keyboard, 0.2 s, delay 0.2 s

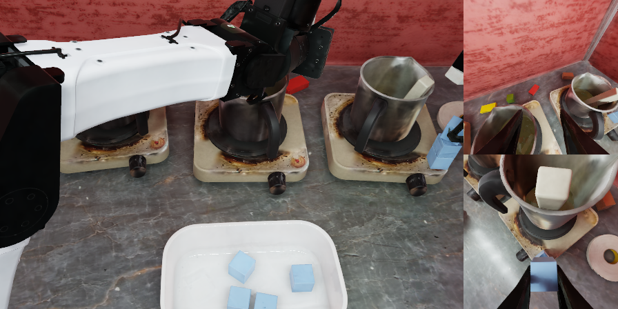R 381 472 487, -44 82 37, 65 0 76, 29. L 115 357 558, 36 40 84, 92 0 -40, 48. Camera 599, 2 74 67, 100 -2 0

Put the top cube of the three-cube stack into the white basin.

R> a23 r6 s15 q2 x15
